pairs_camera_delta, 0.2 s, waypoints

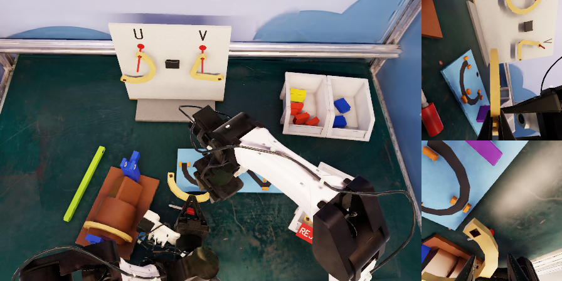R -3 122 810, -24 58 78, 62 71 -34, 33. L -44 143 803, 2 -80 60, 24 -58 -78, 8. Camera 859, 3 -48 -88

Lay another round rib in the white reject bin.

R: position x=+0 y=+1 z=+2 rotation rx=+0.0 ry=-0.4 rz=-0.3 grip=+1 | L: position x=+0 y=+0 z=+0 rotation rx=-0.5 ry=-0.1 rz=+0.0 grip=-8
